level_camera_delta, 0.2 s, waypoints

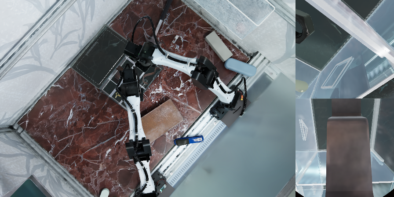R -17 1113 262, -5 100 6, 61 -1 79, 15. L -81 1126 88, -4 100 -5, 100 4 0, 11. Camera 1157, 0 100 7, 100 0 0

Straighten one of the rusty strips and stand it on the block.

R505501500499501499485 L500498498499500500496
